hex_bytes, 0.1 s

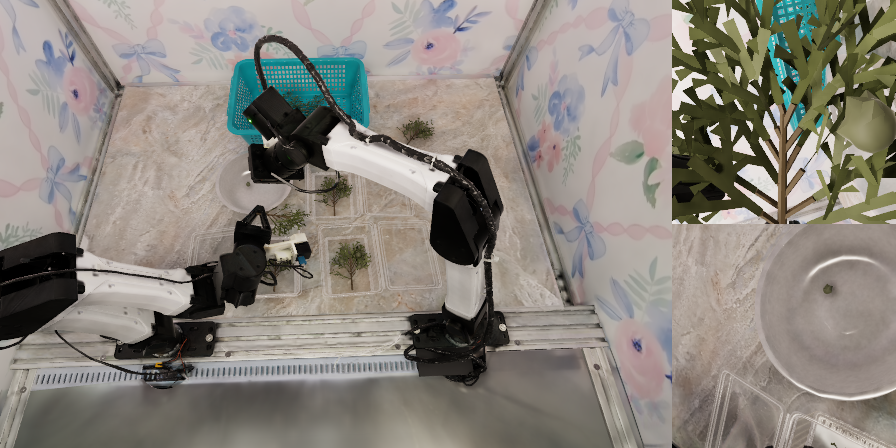R -151 650 452, -53 81 25, 84 45 29, 11. L -157 694 387, 7 16 99, -23 96 -14, 7. Camera 838, 0 89 46, 100 0 0

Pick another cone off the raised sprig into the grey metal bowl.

8207F38837E57E37B5FFF800800800800800800FFF
